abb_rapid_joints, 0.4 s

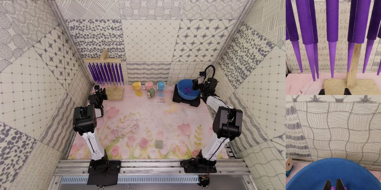R joints -12 108 77 15 -21 -6, 565 -359 228, 95 17 -26, 17 -98 -1, 8. L joints 13 117 55 60 15 1, 537 392 158, 100 -2 -2, -2 -100 0, 22. Camera -119 61 881, 63 0 -77, 0 -100 0
T_ROB_R: MoveAbsJ [-11.8,107.6,76.7,15.2,-21.3,-5.8], vmax, fine, tool0;
T_ROB_R: g_MoveTo 8.3;
T_ROB_L: MoveAbsJ [13.4,116.9,55.0,60.3,15.5,1.2], vmax, fine, tool0;
T_ROB_L: g_MoveTo 22.0;

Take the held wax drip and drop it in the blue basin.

T_ROB_R: MoveAbsJ [-11.5,108.5,77.6,13.3,-20.9,-6.2], vmax, fine, tool0;
T_ROB_R: g_MoveTo 0.0;
T_ROB_L: MoveAbsJ [13.2,118.2,57.3,59.4,15.2,1.2], vmax, fine, tool0;
T_ROB_L: g_MoveTo 21.7;
